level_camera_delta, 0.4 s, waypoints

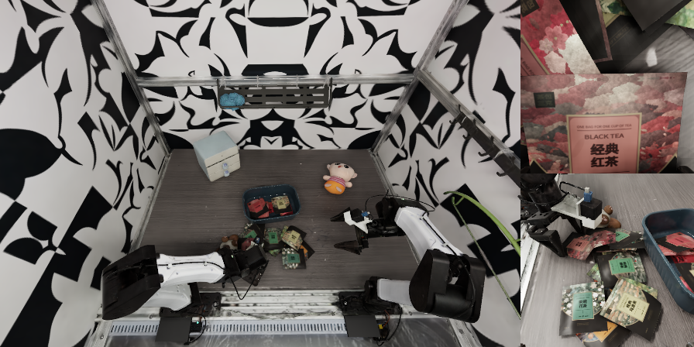R 255 699 310, -91 40 7, 7 0 100, 86. L -40 869 249, 19 93 31, 85 0 -52, 78. Camera 883, 0 78 63, 100 0 0

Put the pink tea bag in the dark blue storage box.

R500500499499500500501 L494507496498500503494
